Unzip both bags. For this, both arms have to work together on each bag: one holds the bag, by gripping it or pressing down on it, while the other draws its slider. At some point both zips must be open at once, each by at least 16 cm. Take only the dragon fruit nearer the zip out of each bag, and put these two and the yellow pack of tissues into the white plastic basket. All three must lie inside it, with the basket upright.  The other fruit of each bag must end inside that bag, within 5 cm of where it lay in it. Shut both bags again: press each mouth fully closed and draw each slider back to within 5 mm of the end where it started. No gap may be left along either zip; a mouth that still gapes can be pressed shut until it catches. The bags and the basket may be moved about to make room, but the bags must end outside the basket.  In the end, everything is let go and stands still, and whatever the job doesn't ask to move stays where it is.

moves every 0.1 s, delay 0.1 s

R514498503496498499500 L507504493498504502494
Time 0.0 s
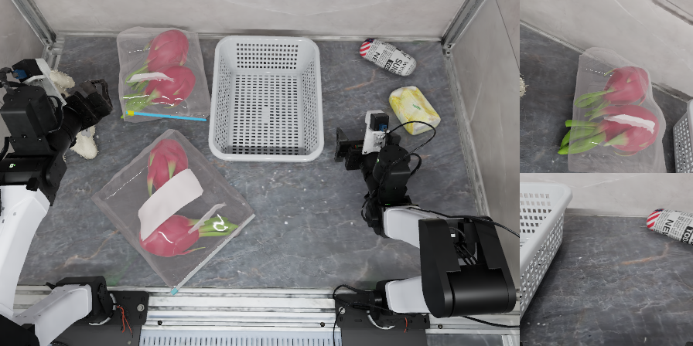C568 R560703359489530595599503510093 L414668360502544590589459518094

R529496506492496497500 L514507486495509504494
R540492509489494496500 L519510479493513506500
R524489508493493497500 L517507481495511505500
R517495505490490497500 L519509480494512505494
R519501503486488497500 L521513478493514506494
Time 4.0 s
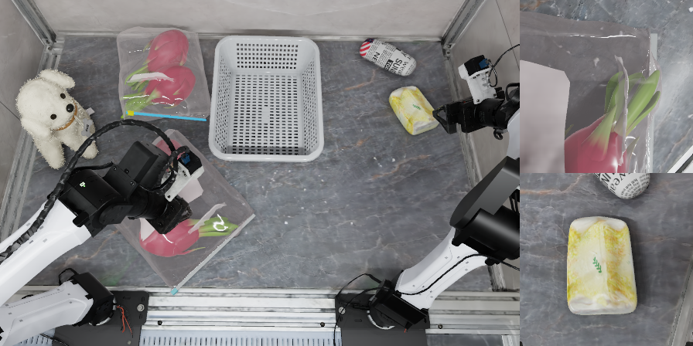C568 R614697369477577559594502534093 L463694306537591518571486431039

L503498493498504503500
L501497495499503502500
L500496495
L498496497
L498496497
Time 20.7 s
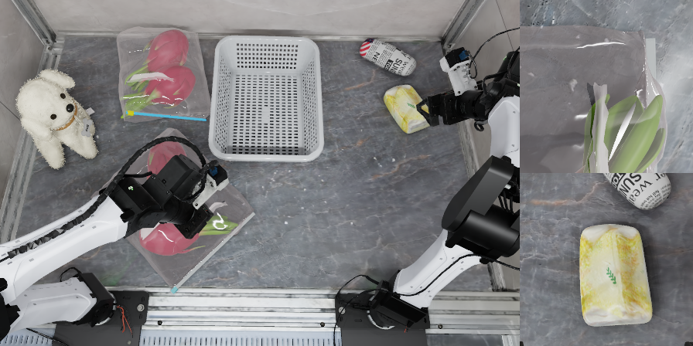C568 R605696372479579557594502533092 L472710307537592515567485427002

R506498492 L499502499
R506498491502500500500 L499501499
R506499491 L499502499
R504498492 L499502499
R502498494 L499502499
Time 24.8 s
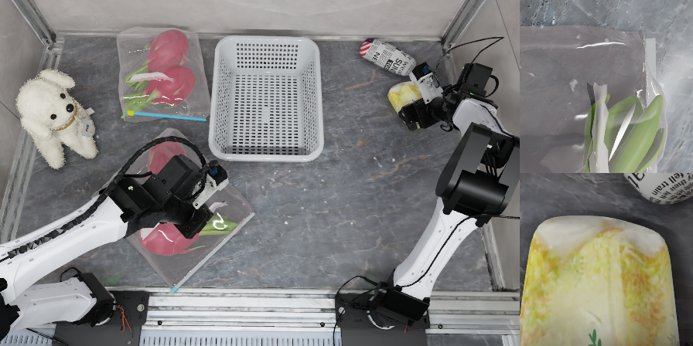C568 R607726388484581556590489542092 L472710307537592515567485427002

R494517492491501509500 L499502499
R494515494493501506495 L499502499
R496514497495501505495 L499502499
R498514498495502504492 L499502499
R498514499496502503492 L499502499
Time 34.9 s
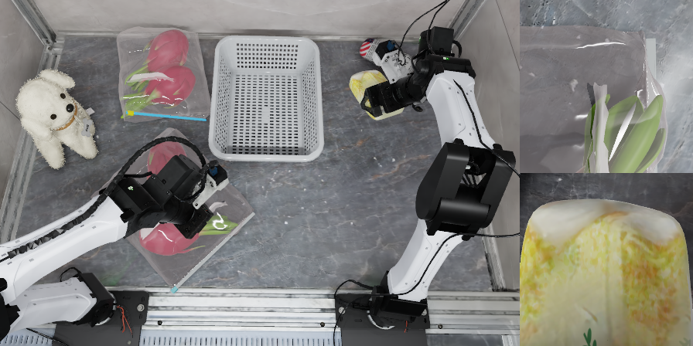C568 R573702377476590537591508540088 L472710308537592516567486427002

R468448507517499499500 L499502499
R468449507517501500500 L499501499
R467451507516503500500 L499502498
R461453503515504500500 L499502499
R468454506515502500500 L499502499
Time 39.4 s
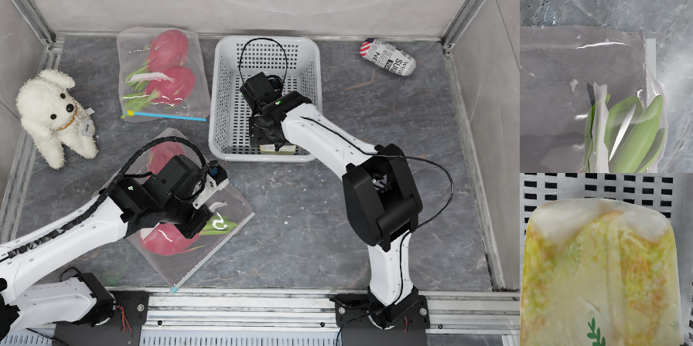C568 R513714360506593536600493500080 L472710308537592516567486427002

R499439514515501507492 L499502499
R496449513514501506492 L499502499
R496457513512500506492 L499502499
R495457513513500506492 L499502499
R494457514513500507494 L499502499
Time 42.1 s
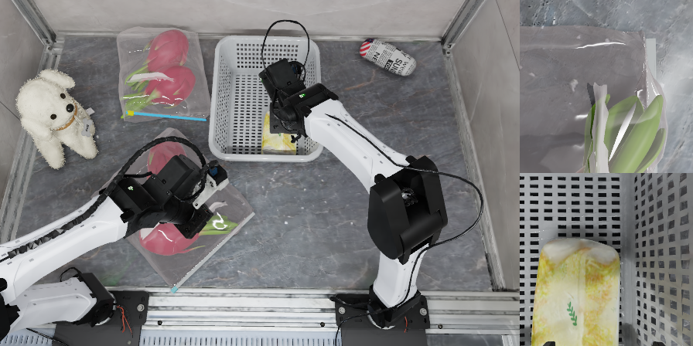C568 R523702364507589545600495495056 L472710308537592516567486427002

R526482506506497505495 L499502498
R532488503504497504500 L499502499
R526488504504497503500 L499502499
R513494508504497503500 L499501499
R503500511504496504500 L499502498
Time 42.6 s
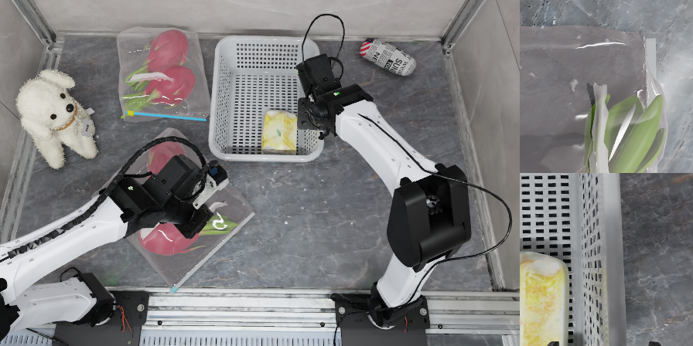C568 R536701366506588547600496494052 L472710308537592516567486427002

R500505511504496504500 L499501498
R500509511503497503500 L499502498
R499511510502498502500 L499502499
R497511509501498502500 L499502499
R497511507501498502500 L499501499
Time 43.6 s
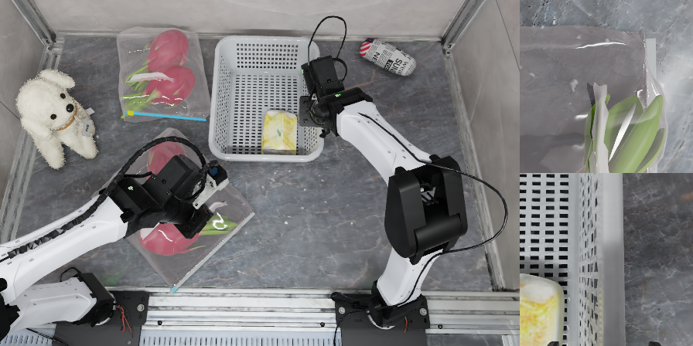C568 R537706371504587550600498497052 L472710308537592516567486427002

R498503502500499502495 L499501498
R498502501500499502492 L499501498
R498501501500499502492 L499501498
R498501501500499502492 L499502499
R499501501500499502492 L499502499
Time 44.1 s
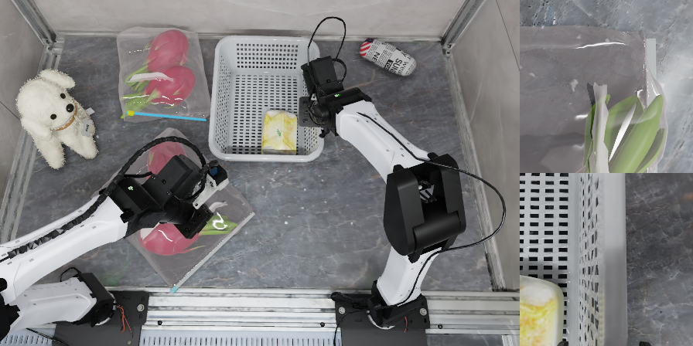C568 R537707372503587550600498497040 L472710308537592516567486427002

R499501501500499502492 L499502499
R500501500500499501492 L499501498
R500501499500500500492 L499501498
R500501499500500500492 L499502498
R500500499500500500492 L499501499
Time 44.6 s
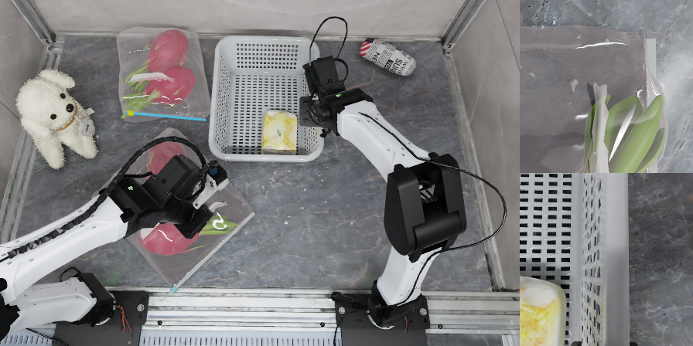C568 R537708372502587550600500497025 L472710308537592516567486427002

R499499500500500500492 L499502499
R498499500500500500492 L499501499
R498499500500500500492 L499501498
R499499500500500500495 L499502498
R499499500500500500495 L499501498
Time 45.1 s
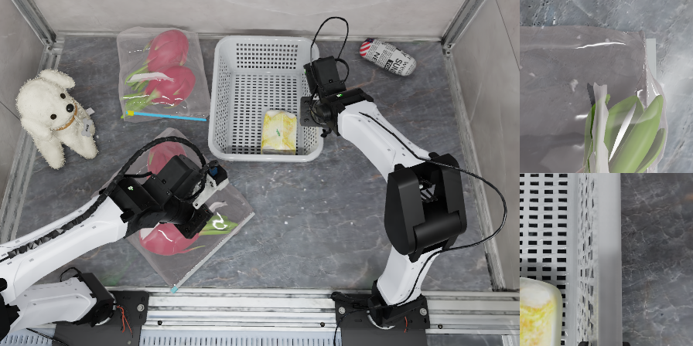C568 R537708372502587550600499497018 L472710308537592516567486427002

R499499500500500500506 L499502499
L499501499
L499501499
L499501498
L499502498
L499501498
L499502499
L499502499
R514499495 L499501499
R528499491 L499501498
R533499488 L499502498
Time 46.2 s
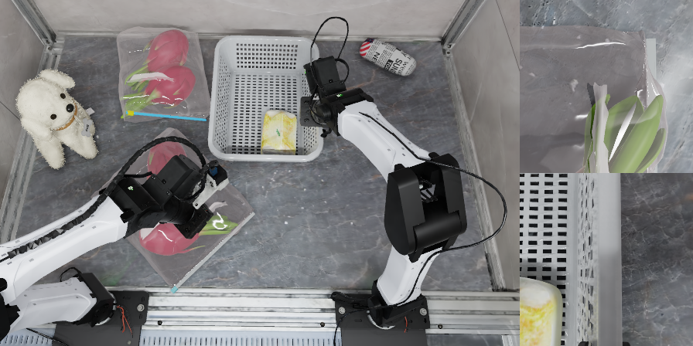C568 R537708372501587550600500497018 L472710308537592516567486427002

R545499483 L499502498
R550499482 L499501499
R546499483499499497500 L499502499
R547499483499498496500 L499502499
R547499482500498496500 L499501498
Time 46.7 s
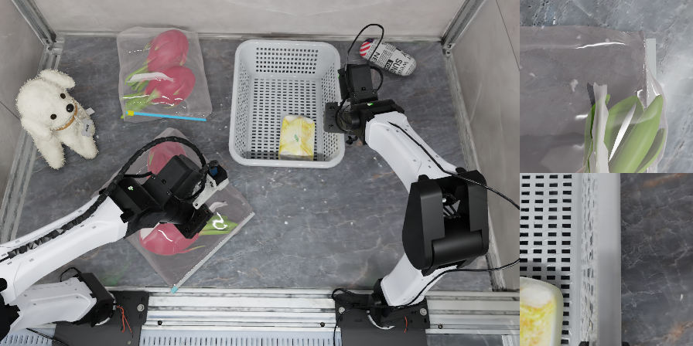C568 R551708368499587550600504496017 L472710308537592516567486427002

R543499482500498496500 L499501498
R545499482500498495500 L499502498
R546499483500497495500 L499502499
R542498484500497496500 L499501499
R544498484500498495500 L499501499
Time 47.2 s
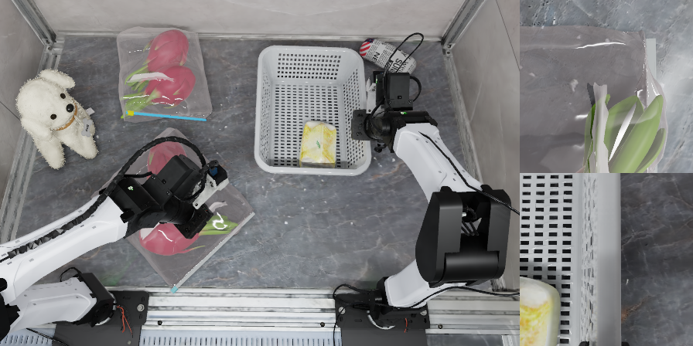C568 R566707363498587550600504496017 L472710308537592516567486427002

R545499484500498496500 L499501498
R541498484500497496500 L499502498
R544498485500498496500 L499502498
R545499485500497496500 L499501499
R540498486500497496500 L499502499
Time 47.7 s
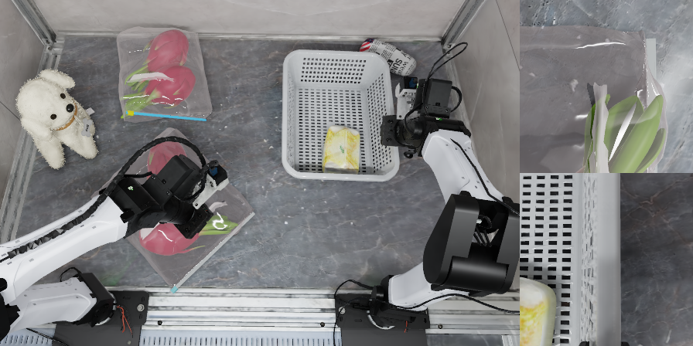C568 R582707359498586550600504496017 L472710308537592516567486427002

R542498487500497496500 L504501506498496499500
R543498488500497496500 L510500514497491498500
R540498490500497496500 L513500518497489497500
R543499492499497496500 L515499522496485496500
R544498495500497496500 L516499524495483495500
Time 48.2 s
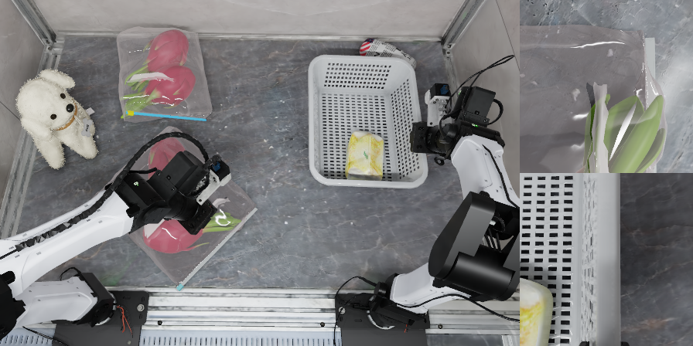C568 R597707355498586550600505496017 L475710310536592516570484431002

R541498495500497496500 L515499524495484495500
R544499494500498496500 L516498526495483494500
R545499493500498496500 L517497526495482494500
R542498494500497496500 L516497524495483494500
R545499493500498496500 L511497518496487495500
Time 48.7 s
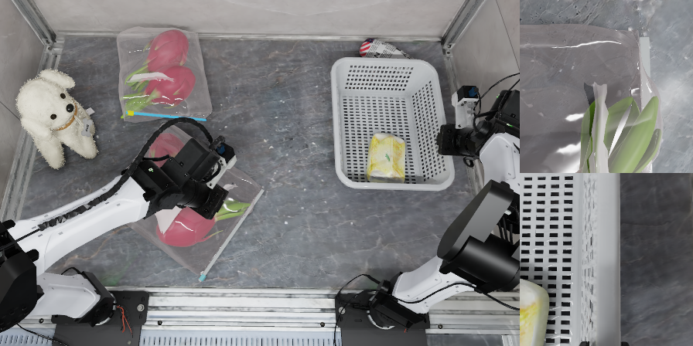C568 R612707354498586551600505497017 L480710318537591518580479444002

R546499493500497496500 L506497511497491496500
R542499494500498496500 L504497507498494497500
R529499494500498496500 L503497506498494497500
R515499495499498497500 L503497506498495497500
R507499497499498497527 L503499506498495497500
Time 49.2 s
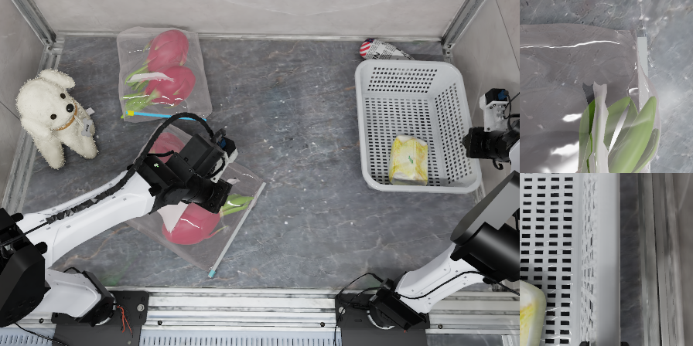C568 R625707352498586551600504497017 L482710320537591519583477448002

R507499497499498497527 L503500506498495497500
R505487489500499498515 L503500505498496498500
R504474481 L503500504499497498500
R502462474 L503500504499497498500
R500462480 L503500504499497498500
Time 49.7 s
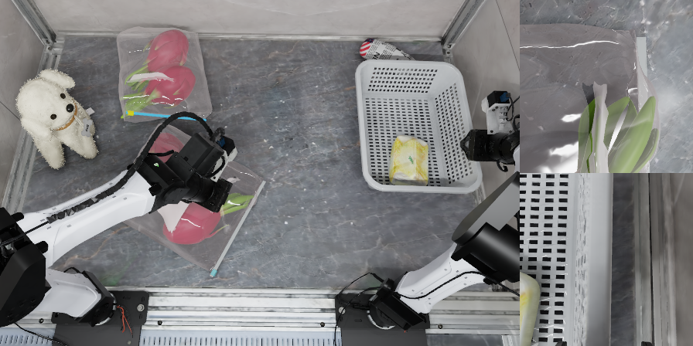C568 R627706349499587549600503498043 L482710320538590520583476450002

R486462481502499498500 L502500504499498498500
R477466478 L502500504499498498500
R469468475 L502500504499498498500
R459479474 L502500503
R453491477 L502500503
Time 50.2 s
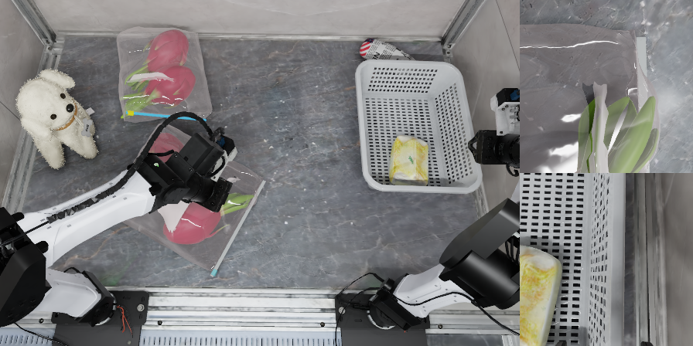C568 R622693343502586551600498499043 L482710320538590520583476450002

R450498479498501503500 L502500503
R465500485499502503500 L502500503
R468498485500503502496 L502500502
R466497485500504502500 L502501502
R457497482500503502500 L502500502
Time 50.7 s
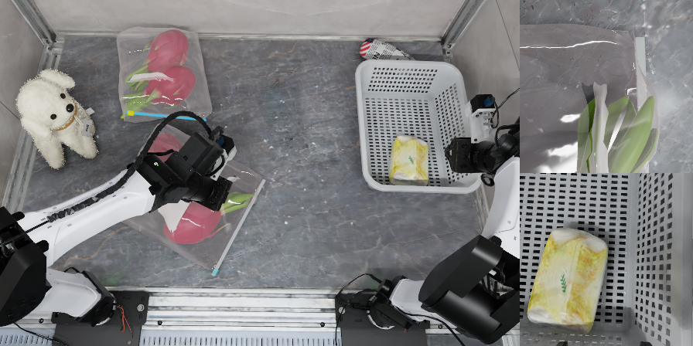C568 R606691337500586550600499501041 L482710321538590520584475451002

R468495486500503501500 L502500501
R470496485500504501500 L502500501
R468499484499505502500 L502500501
R458501481499504502500 L502500501
R469500484499504502500
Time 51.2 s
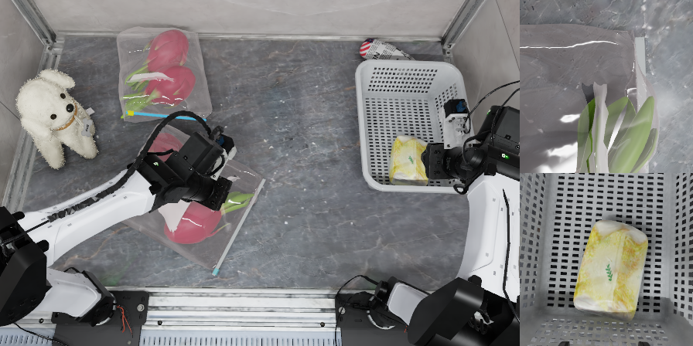C568 R592689333500586551600499502040 L482710321538590520584475452002

R472499484499505502495
R470501483499506502495
R461502480498505502500
R471501483499505501500
R475502482499507501500
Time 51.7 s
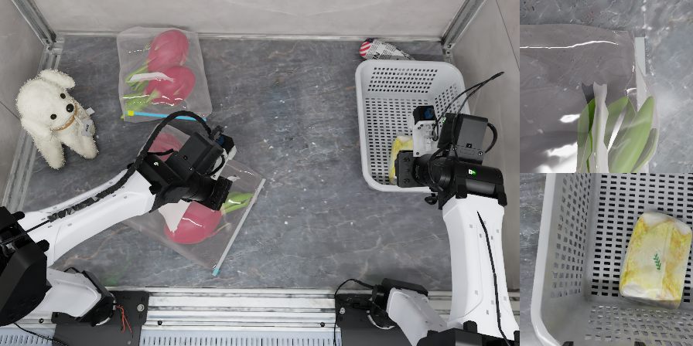C568 R576687329498586551600499505035 L482710321539590520584475452002

R474506480498507501500
R466507476498506501500
R478505481499507501500
R482507479500508501500
R481511477499509500500
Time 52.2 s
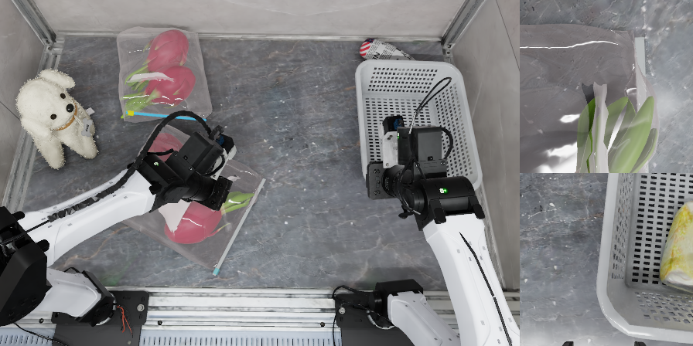C568 R563687323497586551600500505035 L482710321539590520584475452002

R472513472499507500500
R482509479500507500500
R486510479500509500500
R485511478501510500500
R476513473501508500500
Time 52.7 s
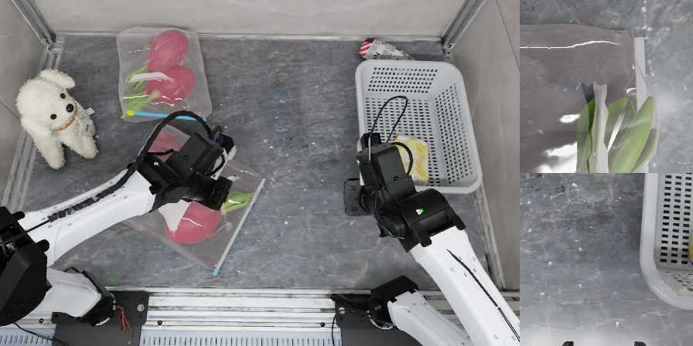C568 R551690315497587550600500506035 L482710321539590520584475452002

R487510480501509500500
R489510481501511500500
R487511481501511499500
R478514475501508499500
R488512482501509499500
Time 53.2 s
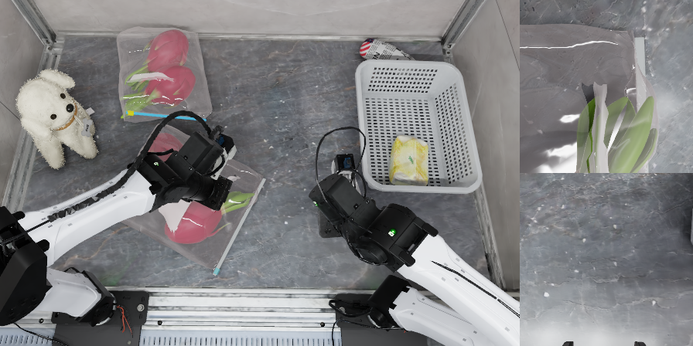C568 R538693306496587550600500507035 L482710321539590520584475452002

R489511484502510499500
R487510483503510500500
R478511478503508500500
R487507485503508500500
R486504487504509501500
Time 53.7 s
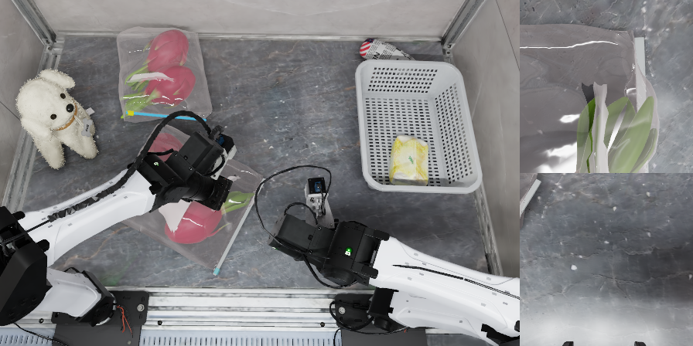C568 R528699296499588547600497506035 L482710321539590520584475452002

R480501486505508502500
R472502481504507502500
R482502488504507502500
R483502489504506503500
R480502486505504503500
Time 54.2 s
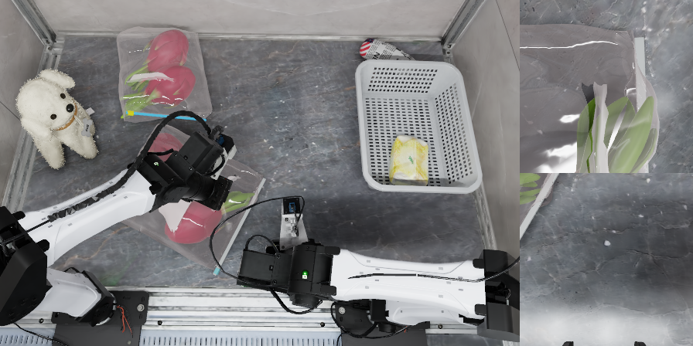C568 R517702289501588548600497504035 L482710321539590520584475452002

R476503484505501502500
R479504488507495504500
R484502493509489506500
R485503495510483507500
R486505495511479506500
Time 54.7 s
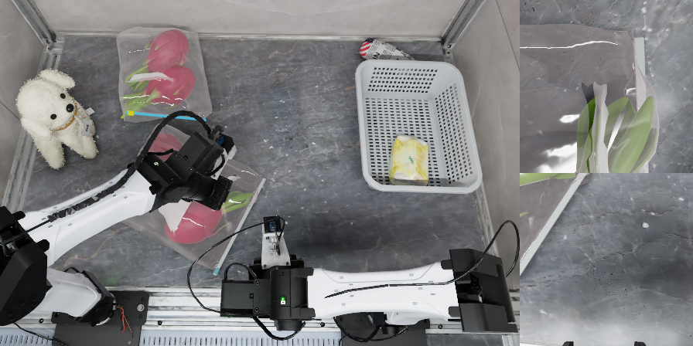C568 R508705282494586550599501512035 L482710321539590520584475452002

R484505496511476506500
R482505495512475507500
R482506495512475507500
R480506495512474507500
R481504496511474508500
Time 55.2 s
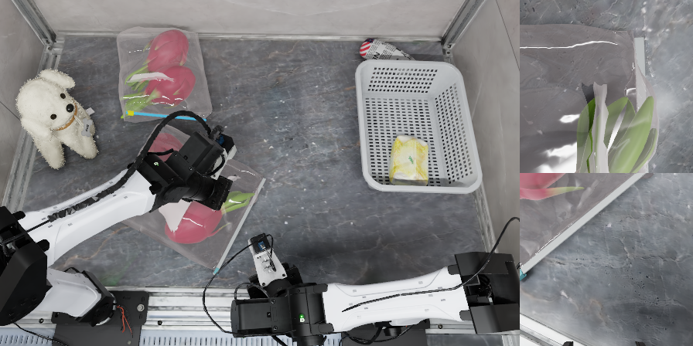C568 R503710278474581552591503542035 L482710321539590520584475452002

R482502497511474508500
R482501496511474509500
R481501493510473509500
R482501492509474509500
R482499492507477508500
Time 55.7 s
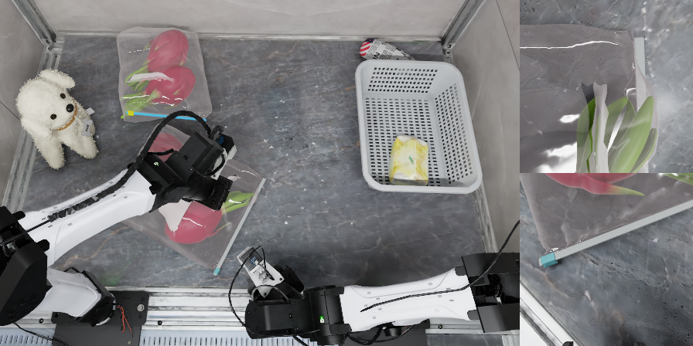C568 R499715276453574549573501569035 L482710321539590520584475452002

R483497494506480508500
R484497495505481508500
R487498496505482508500
R488498495505482508500
R489496495504486508500
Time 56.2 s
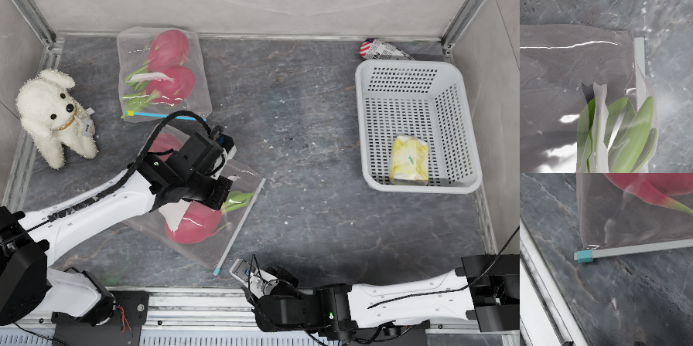C568 R495718274439569539553499584035 L482710321539590520584475452002

R491493496502491507500
R493492498501495506500
R496493500500498505500
R498494501500499505500
R498495501500500504500
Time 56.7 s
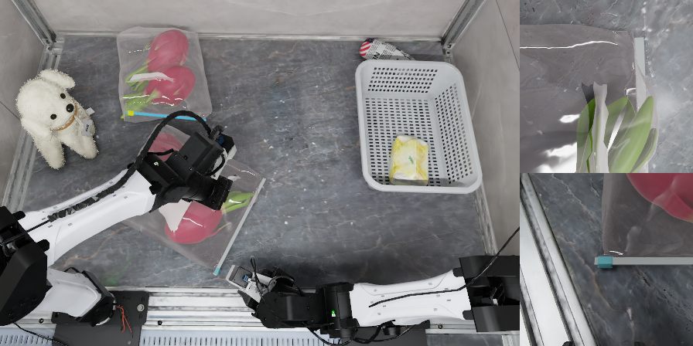C568 R493717272434567534545498590035 L482710321539590520584475452002

R499496501500500503500
hold
hold
hold
hold
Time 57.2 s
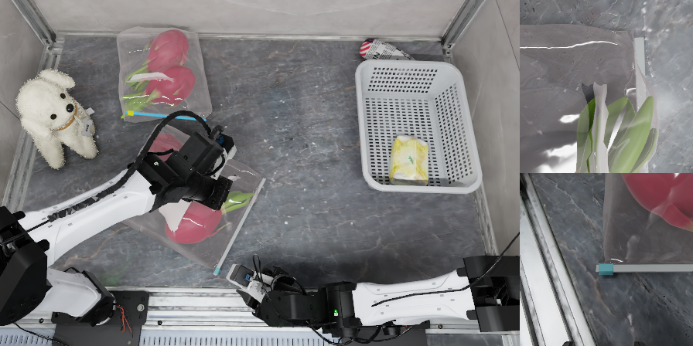C568 R493716273431564534544500590035 L482710321539590520584475452002

hold
R490508505
R480515510
R472521512
R467515510
R466499506500498507500
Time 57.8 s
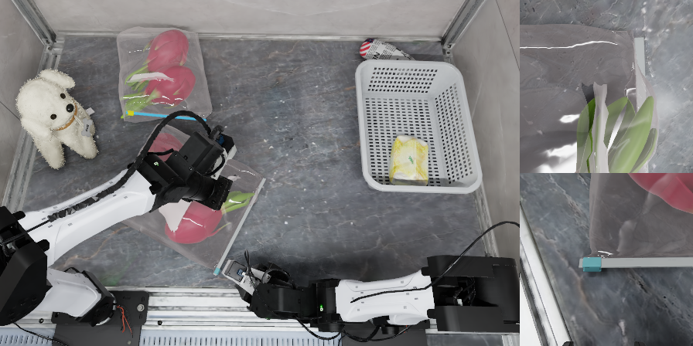C568 R491725276437569535546497589035 L482710321539590520584475452002

R465493505500498509500
R470495505500498507500
R477498503500499505500
R480499503500499504500
R482499502500499503500
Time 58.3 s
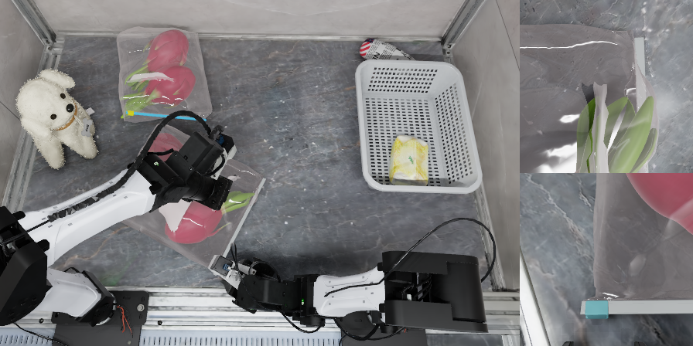C568 R483727279434566535545499589035 L482710321539590520584475452002

R482500503
R485500502
R487501502500499502495
R488503502500499502495
R489504502500499501495
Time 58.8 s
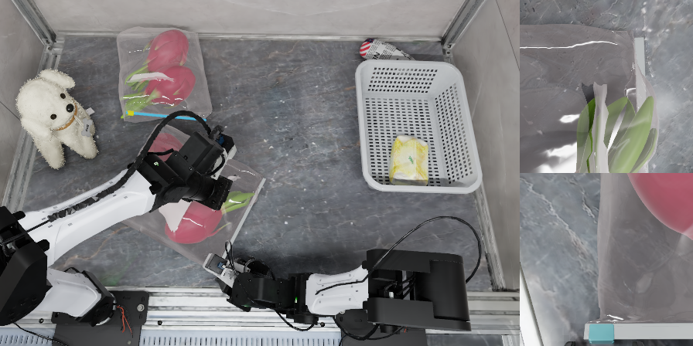C568 R480728280432565534545500589032 L482710321539590520584475453002

R491505501500500500495
R494505500500500499495
R495506500500500499495
R496507501500500498495
R496507501500500498495
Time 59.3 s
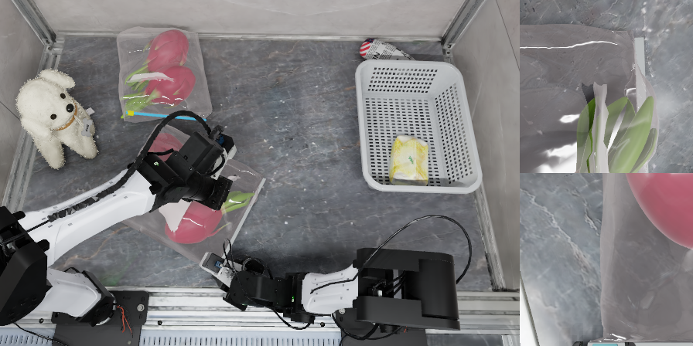C568 R477728280430563534545501589023 L482710321539590520584475452002

R497507500500500497495
R497507500500500497495
R498507500500500497495
R498507500500500497495
R498507500500500497495
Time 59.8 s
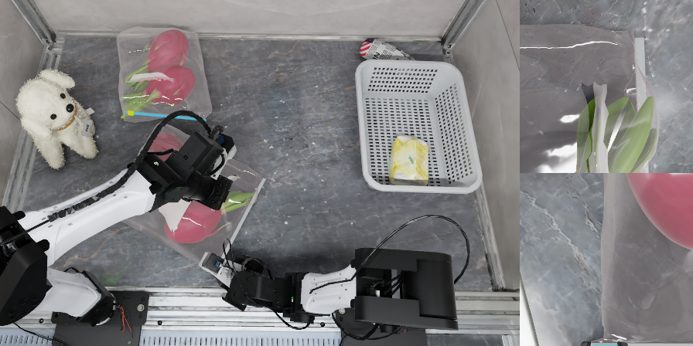C568 R477728281430562535545501589015 L482710321539590521584475452002

R499507500500499497495
R499507499500499497495
R499507499500499497495
R499507499500499497509
R501506502500499497500
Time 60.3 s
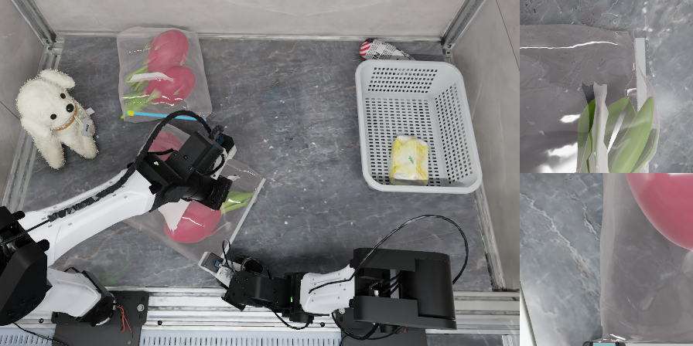C568 R477728281430562535545501589013 L482710322538590521584475452002

R502505505500499497500
R508505518500499497500 L502501499
R514505530500499497500 L502501498
R520504540500500497500 L503501497
R525504544501502497500 L505500493497502499500
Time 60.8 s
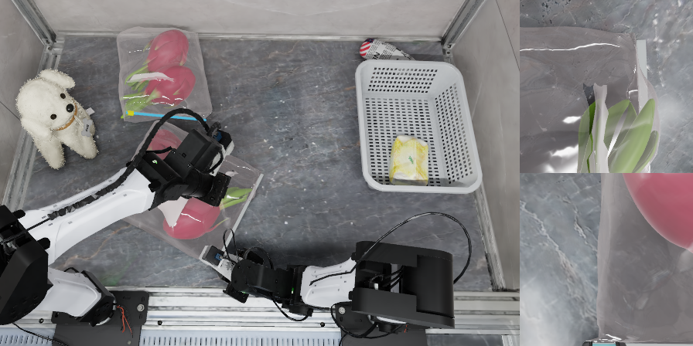C568 R478728286429562533543502590014 L481710324537590524585477454003

R525504540501501497500 L505500492497502499500
R524504537500500497500 L505500492497502499500
R524504538500499497500 L505500491497502499500
R524504537500499497500 L505500492497502499500
R523504536500499497500 L505500492497502499500
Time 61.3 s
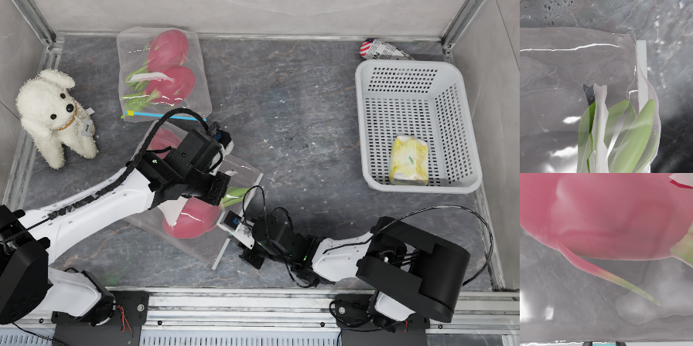C568 R486727303430562534545502589014 L481710324537590524586477454003

R522503535500499497500 L504500492497502499500
R521503536500499497500 L503500492497502499500
R520503537500499497500 L501500493497502500500
R517503535499499497500 L500500494498502500500
R515503532 L500500494498502500500
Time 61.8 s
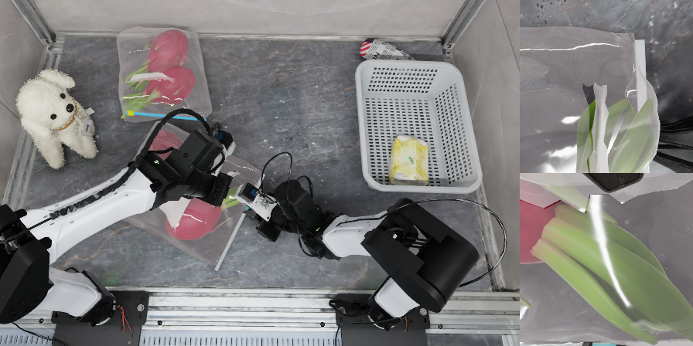C568 R495727318430562534545502589014 L482710324538589524585476454002

R512503526 L500500495
R508503516 L500500495
R506503513 L500500496
R505503511 L500500497
R505503513 L500500498
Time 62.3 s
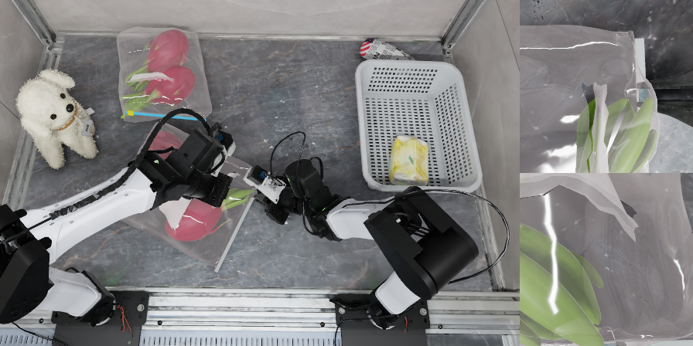C568 R499727327430563535545501589014 L482710323538590522585475454002

R504504511
R503503510
R503504509
R503503509
R503503508
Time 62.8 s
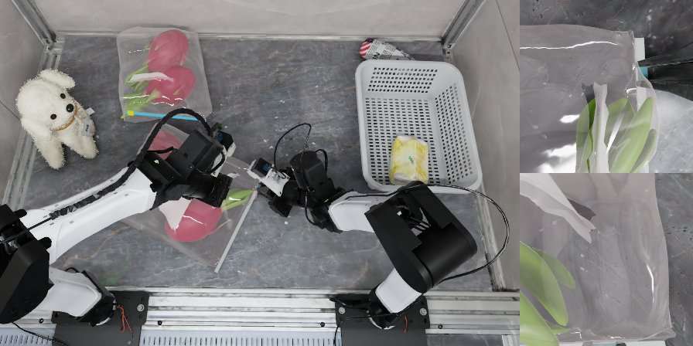C568 R501727331431563535545501589014 L482710323538590522585475454002

R501504506
R500504503
R499504501
R499504501
R499503501
R499504501
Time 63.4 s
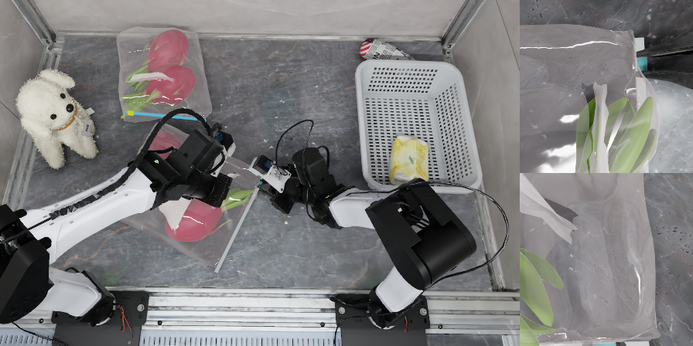C568 R502727333431563535545500589014 L482710323538590521585475454002

R499504500
R499504500
R499504500
R499504500499500499516 L500500499500501500490
R499505500499500499516
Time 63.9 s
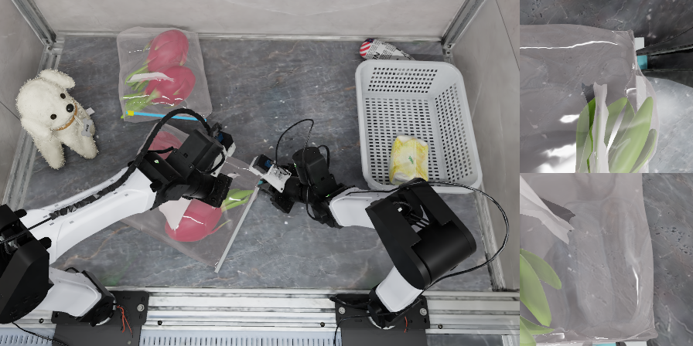C568 R502727333431563535545500589017 L482710323538590521585475454002

R499503500499499500509
L499500502
R505490497 L499500502
R511480493 L499500502
R520470489 L499500502
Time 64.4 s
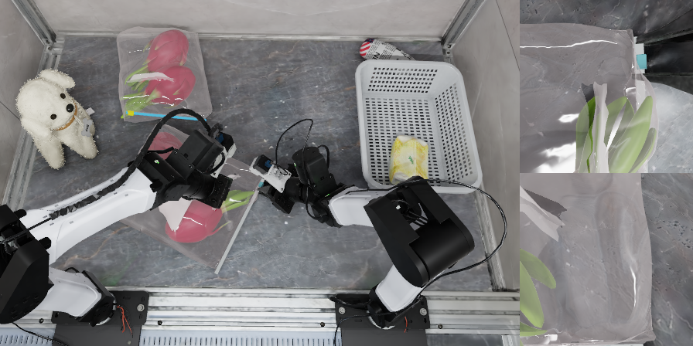C568 R503728333432565534545501589029 L482710322539590520584474453002

R526462485 L498500504
R522474484 L497500505502498501498
R524481477497498499500 L497500505502498501498
R525486471494497498500 L497500505502498501498
R529480469495498499500 L497500505502498501498
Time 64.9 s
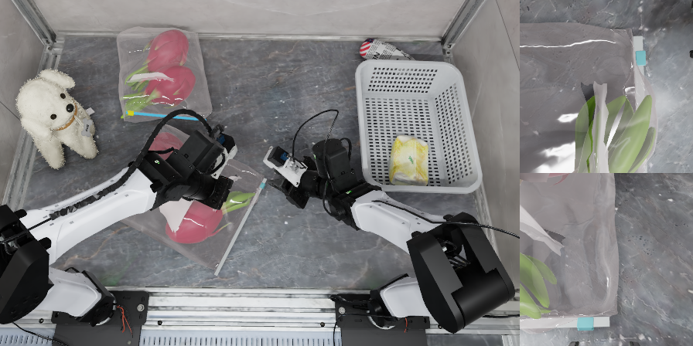C568 R511714332431562538547498588029 L483710321540590519584473452002

R522474468499494499506 L497500505
R514477464500489498506 L497500505
R505486466503483496511 L497500505
R500489471506480496508 L498500504
R495487477510477496513 L498485501500499497498
